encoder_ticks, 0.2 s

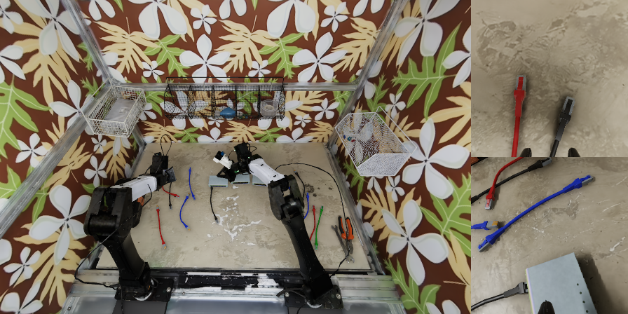R joints 26 145 121 -32 -45 -29, 478 68 72, 3 81 -58, 94 -22 -25, 0. L joints -1 107 64 -6 -15 -17, 470 334 75, 62 23 -75, 35 -94 0, 24. Camera -97 -48 886, 65 4 -76, 4 -100 -2
2341,3703,3428,1687,1541,1717,0,2035,3265,2774,1985,1876,1852,24

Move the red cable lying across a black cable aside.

2336,3718,3445,1679,1541,1719,0,2067,3279,2784,1975,1909,1877,25
